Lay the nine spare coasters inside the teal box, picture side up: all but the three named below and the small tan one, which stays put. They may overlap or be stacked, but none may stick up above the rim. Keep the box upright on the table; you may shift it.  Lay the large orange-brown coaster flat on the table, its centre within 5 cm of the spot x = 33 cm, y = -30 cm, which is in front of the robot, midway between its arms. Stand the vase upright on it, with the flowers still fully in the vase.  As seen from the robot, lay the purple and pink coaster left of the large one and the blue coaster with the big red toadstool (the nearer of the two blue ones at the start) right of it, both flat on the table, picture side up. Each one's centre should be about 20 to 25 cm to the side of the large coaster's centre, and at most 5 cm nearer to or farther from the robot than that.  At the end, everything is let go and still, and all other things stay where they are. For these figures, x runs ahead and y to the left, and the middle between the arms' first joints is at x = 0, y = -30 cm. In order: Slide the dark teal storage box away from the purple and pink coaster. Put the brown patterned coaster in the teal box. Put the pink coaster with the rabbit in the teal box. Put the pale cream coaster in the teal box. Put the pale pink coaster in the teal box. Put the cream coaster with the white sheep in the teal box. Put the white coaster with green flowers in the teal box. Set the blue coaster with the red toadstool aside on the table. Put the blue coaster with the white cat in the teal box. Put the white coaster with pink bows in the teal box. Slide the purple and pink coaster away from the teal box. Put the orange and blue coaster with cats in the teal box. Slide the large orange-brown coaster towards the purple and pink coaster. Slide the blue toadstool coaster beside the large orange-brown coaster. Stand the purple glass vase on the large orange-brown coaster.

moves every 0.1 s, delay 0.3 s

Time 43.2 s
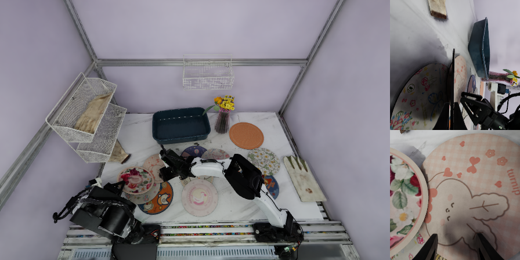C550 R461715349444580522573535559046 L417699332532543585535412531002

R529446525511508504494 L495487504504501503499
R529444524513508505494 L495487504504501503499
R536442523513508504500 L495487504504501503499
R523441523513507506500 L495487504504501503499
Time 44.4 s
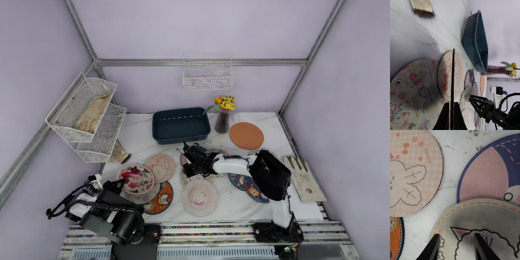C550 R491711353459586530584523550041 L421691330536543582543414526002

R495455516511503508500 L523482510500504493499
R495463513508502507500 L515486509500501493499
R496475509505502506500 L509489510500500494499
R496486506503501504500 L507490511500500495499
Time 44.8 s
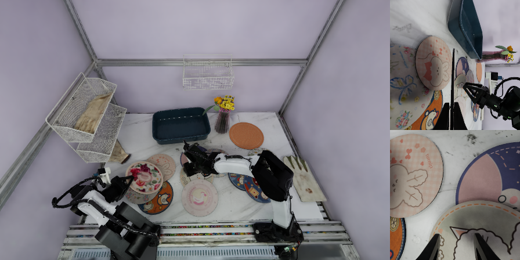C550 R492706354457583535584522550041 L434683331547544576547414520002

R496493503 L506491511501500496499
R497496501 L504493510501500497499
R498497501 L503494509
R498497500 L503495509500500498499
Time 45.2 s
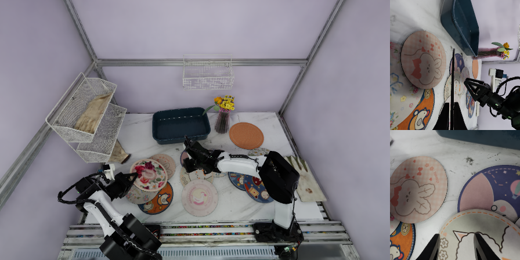C550 R491701357455580539584523550041 L438681333550543575545413520002

R498497500 L504496509
R498497500 L501498507
R499498500 L498499505
L497501504
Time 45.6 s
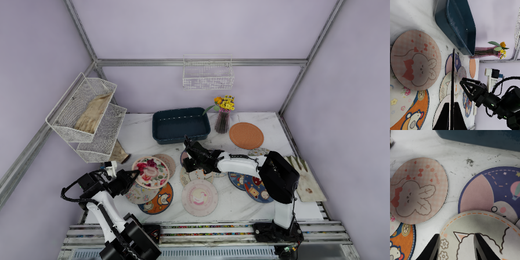C550 R491700357454580540583523550041 L440679336553541574543412518002

L497502503
L498502503
L498502502
L499502502
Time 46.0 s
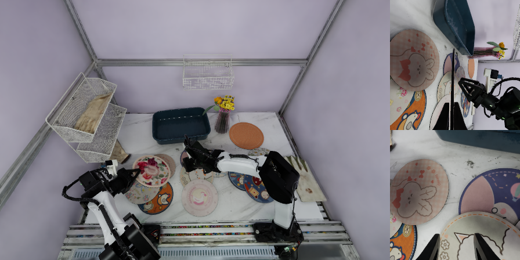C550 R490700357454579540583523550041 L440678336553541574542411519002

L499502501
L500503500
L500502499
hold
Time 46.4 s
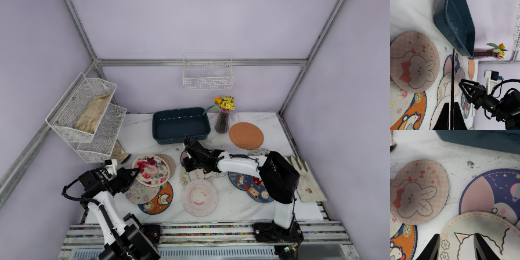C550 R490699357454579540583524550041 L440678337552541575543412519002

hold
hold
L505500506500502500499
L510499513500504500499
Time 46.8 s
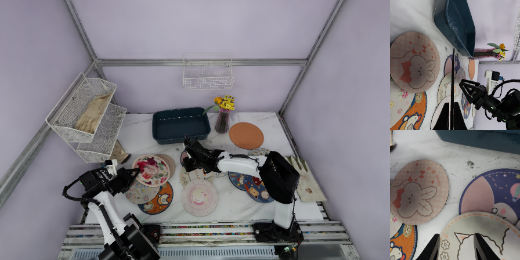C550 R490699357454579540583524550041 L440678337552541575543412519002

L516498525500505500499
L516497535501504500499
L513496541501502500499
L509494546502500500499
L507492549503499501499
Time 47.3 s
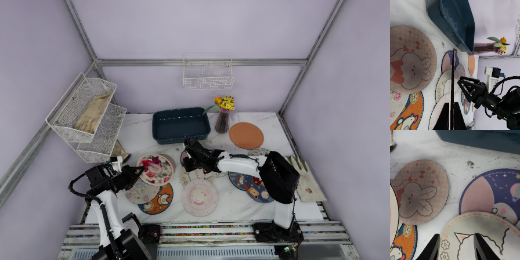C550 R490699357454579540583524550041 L446679341559542569544412516002

L508488552505499502499
L502483542506498502499
L502479545508498503499
L505479547508500502499
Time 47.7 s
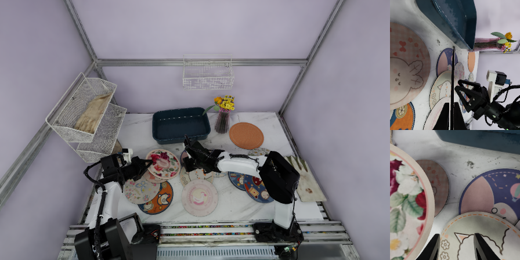C550 R490699357454579540583524550041 L453683352564545563543412519002

R499501498 L511482552507502502499
R498501497 L507482541507501501499
R496501494 L509481540507501500499
R496500495 L511482543507502500499
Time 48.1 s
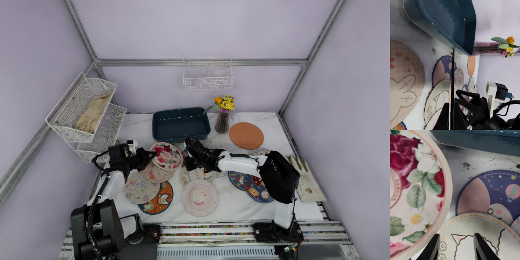C550 R492700359455579542585523548040 L455682364564546562545413518002

R498500499 L513485551506502500499
R501500502 L508486540506501501499
R502500503 L508486539506500501499
R502500503 L509485542506501501499
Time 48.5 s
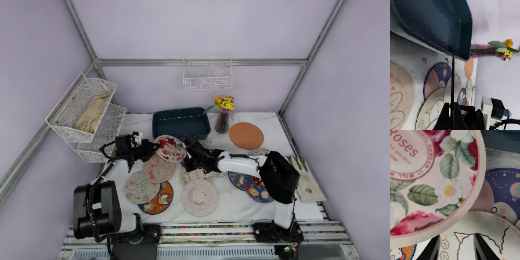C550 R490700357453579539583524550040 L459680373566544561545412515002

R502501502 L513486550505502501499
R502501502 L509488539505501501499
R502501502 L509489538505501500499
R502501501 L510490540504501500499
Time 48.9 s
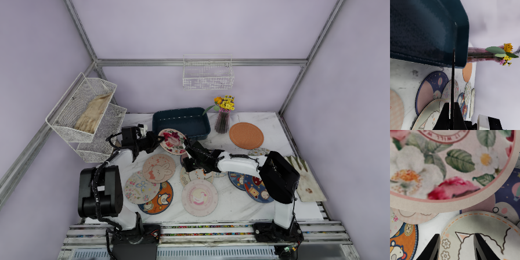C550 R490700357453579539583524550040 L463680384568544559546412513002

L514490549504502500499
L511492538503501500499
L511493535502502500499
L511495537
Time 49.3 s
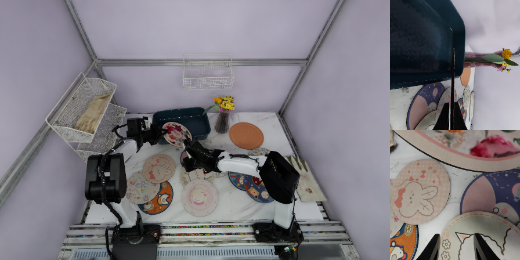C550 R490699357453579539583524550040 L468678397570543557546412509002

L514495546501502500499
L511498534
L511499533500502500499
L512499535500502500499
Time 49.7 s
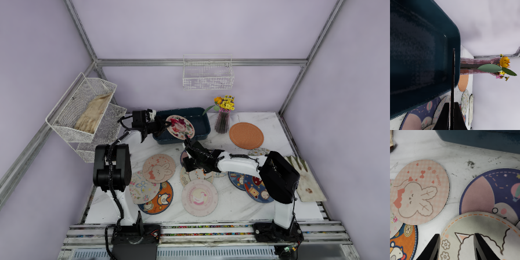C550 R490699357453579540583524550040 L471677408572541556546412506002

L515498544501503500499
L516509540500503500499
L515521534499503500499
L509535521
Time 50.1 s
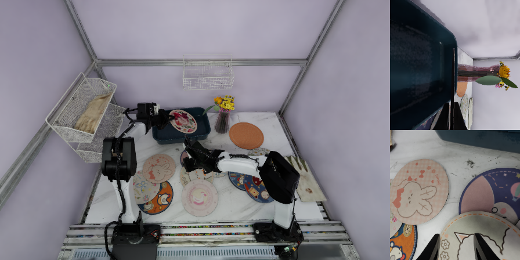C550 R490700357454579540583524550040 L474676418573541555546412505002

L505543512
L503535506
L502532505503501500499
L502533506504501500499
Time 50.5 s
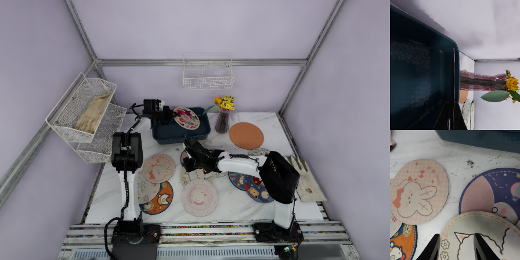C550 R490700357454579540583524550040 L478685427574543552547412507002

L502532506504501500514
L502531505504501500505
L501523504504501502510
L500516504504501503505
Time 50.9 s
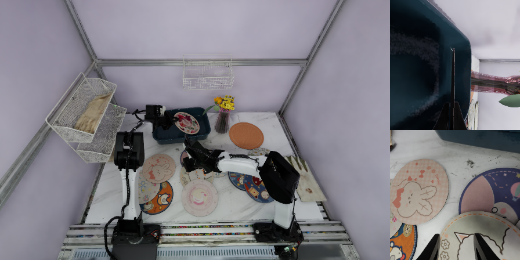C550 R490700357454579540583524550040 L478694427574544551547412507003

L499512504504501505521
L497514504503500507516
L493522503502500512518
L490529502501500516510
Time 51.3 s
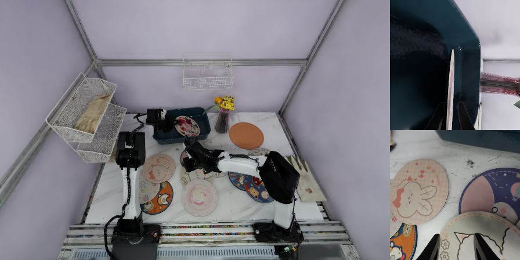C550 R490700357454579540583524550040 L478700427574544551548412507017

L487534501500500520511
L485537502500500522506
L483532502500500523505
L482526503501501522500
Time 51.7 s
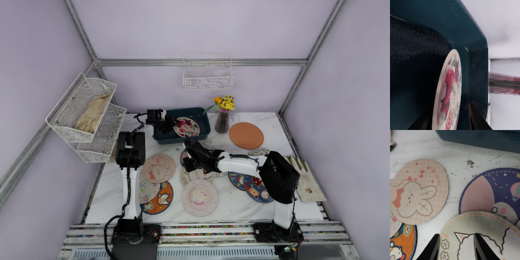C550 R490700357454579540583524550040 L476705426569552551557418505041

L483514503501501520500
L484505503501501519500
L486487501500500514500
L489470499500500510500
